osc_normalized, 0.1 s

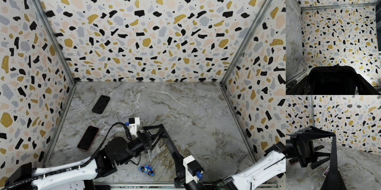R 72 -70 305, 91 41 2, 41 -91 6, 9. L 167 -15 303, 52 -85 7, -7 3 100, 74. Camera -138 62 889, 65 -1 -76, 0 -100 1

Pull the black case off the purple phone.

[0.000, 0.000, 0.000, 0.000, 0.000, 0.000, 1.00, 0.000, 0.000, 0.000, 0.000, 0.000, 0.000, -0.37]
